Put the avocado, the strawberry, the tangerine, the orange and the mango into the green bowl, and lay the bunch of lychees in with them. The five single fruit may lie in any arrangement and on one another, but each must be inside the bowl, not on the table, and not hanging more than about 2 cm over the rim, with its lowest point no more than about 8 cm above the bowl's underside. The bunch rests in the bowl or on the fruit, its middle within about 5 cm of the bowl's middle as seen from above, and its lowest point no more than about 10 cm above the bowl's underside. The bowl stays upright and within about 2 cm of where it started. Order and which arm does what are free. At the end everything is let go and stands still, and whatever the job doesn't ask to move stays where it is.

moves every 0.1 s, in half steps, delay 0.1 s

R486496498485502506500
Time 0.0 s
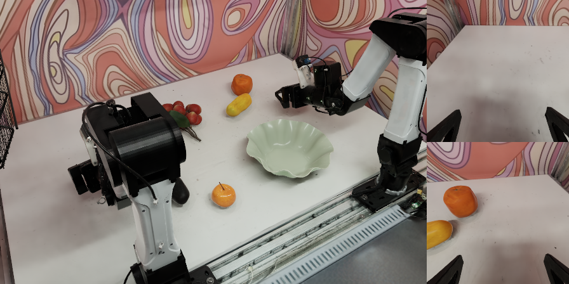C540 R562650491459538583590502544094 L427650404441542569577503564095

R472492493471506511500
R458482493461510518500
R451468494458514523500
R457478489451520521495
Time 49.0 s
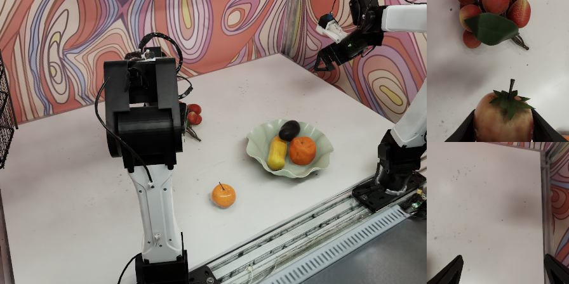C540 R587627492467576556580491560094 L474642424507592539600496491055

L573458478501494502500
L561460485
L557464486503492500500
L559468486501492502500
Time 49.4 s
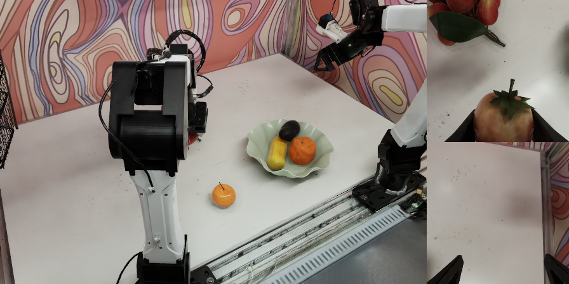C540 R587627492467576556580491560094 L486640421508592538599496490055

L571466485501492502500
L561468488503494500500
L556468489504492499500
L557470486503490500500
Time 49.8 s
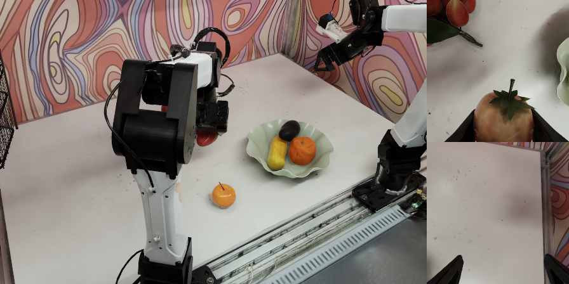C540 R587627492467576556580491560094 L498638420508593537599496490055

L568468485504490502500
L559470489503494500500
L555476490503492500500
L556482489501490502500
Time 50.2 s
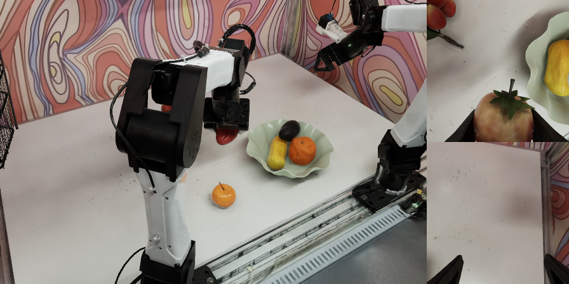C540 R587627492467576556580491560094 L510634418508592539599496490055

L568486488500492503500
L558490487500494503500
L553492488500492503500
L553494488500490503500
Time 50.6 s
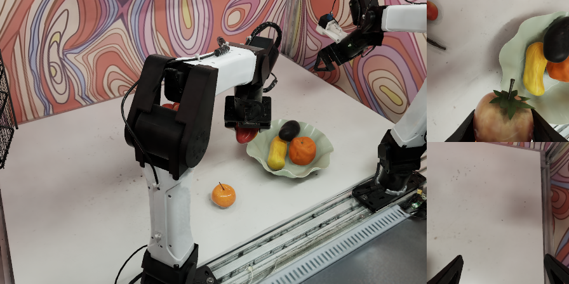C540 R587627492467576556580491560094 L522632416508591540599495490055

L567492490502492503500
L555494490502494503500
L552502489502494503500
L553508491502492503500
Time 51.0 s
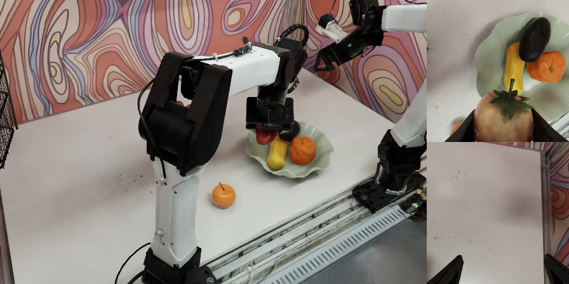C540 R587627492467576556580491560094 L534632414509591541599495490055

L567512493502492503500
L554510493502494503500
L544526495504494502500
L532538499506492501500
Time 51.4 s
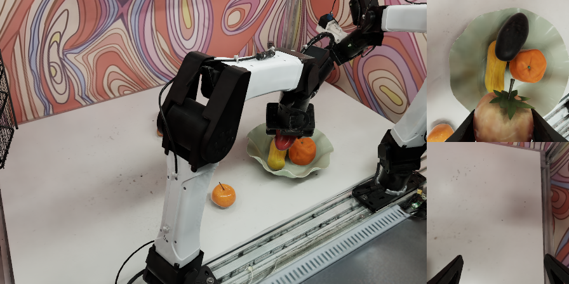C540 R587627492467576556580491560094 L545634412508591541599495490055

L531544502506492501500
L523556501504494502500
L510556500
L498548504
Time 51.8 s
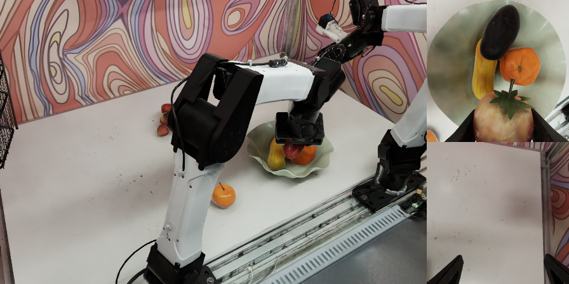C540 R587627492467576556580491560094 L550640411508590542600495492055

L498540507
L498526507
L496524505
L494526502
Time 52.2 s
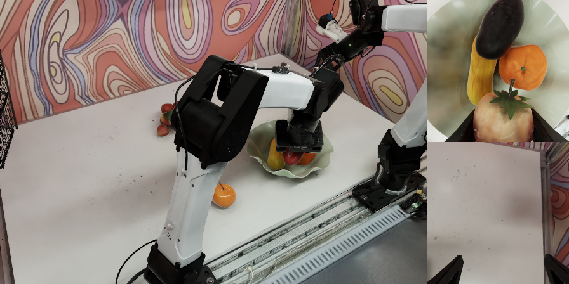C540 R587627492467576556580491560094 L551645412509590543600494493055

L493530500
L492532499499498506500
L492532499
L492528499
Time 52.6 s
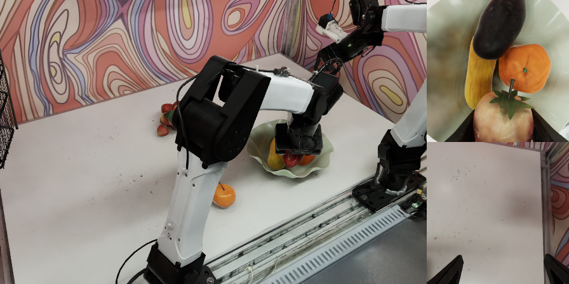C540 R587627492467576556580491560094 L551648412509590543600494493055

L492522499501500504525
L492518499501500504525
L492514499501500504516
L490514497
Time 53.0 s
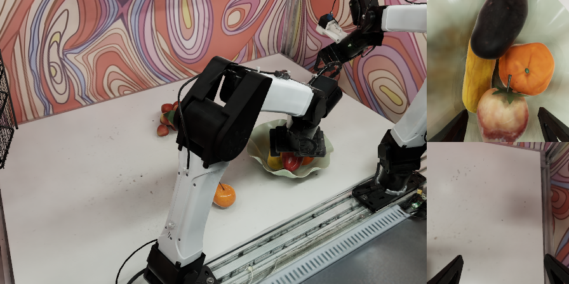C540 R587627492467576556580491560094 L551649412509590543600493493079

L490514497499498506500
L488514497499498506500
L490510497
L492508499
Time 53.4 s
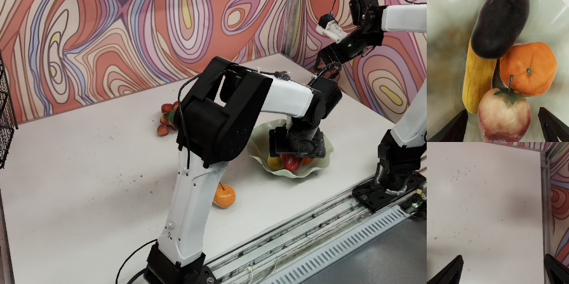C540 R587627492467576556580491560094 L551650412508590543600494493080

L496504501
hold
hold
L497454482
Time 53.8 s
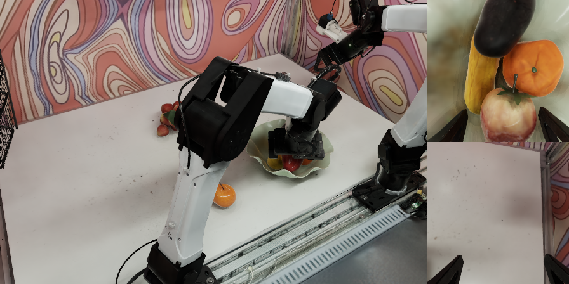C540 R587627492467576556580491560094 L550651412507590543600496494080

L494408465
L474376444
L458348436505500496500
L431378436505498496500
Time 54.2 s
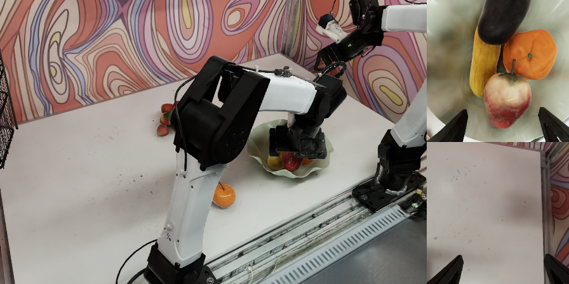C540 R587627492467576556580491560094 L549644407505591542600498493080

L418426439
L409476440
L429498453495498506500
L430500462498498504505
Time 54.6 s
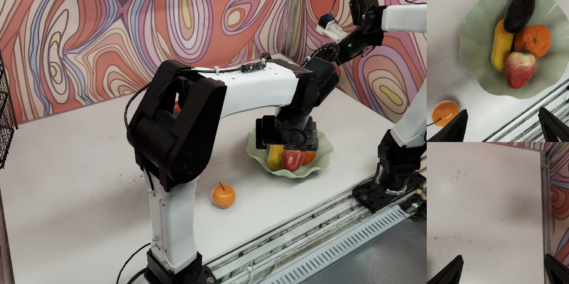C540 R587627492467576556580491560094 L538632398506590543600497494080

L432496465503500500505
L418502459
L438492473
L445494479505502496500
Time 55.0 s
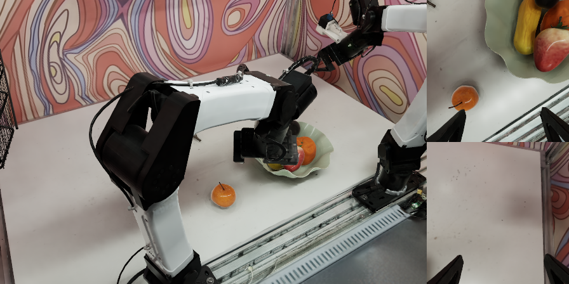C540 R587627492467576556580491560094 L526635391502591542600500495084

L445502476505502496500
L436510470
L448506473504504495500
L465508486504504495500
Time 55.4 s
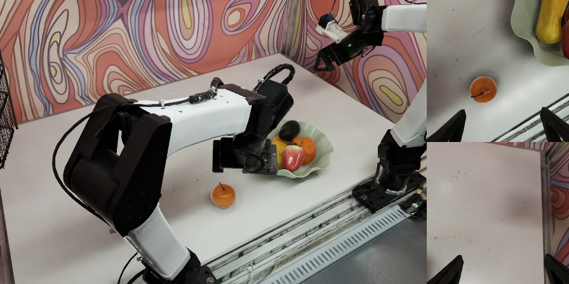C540 R587627492467576556580491560094 L515638386500590543600501497084

L480514493504506495500
L485520496501506494500
L489514498502506493500
L494506502504504492500
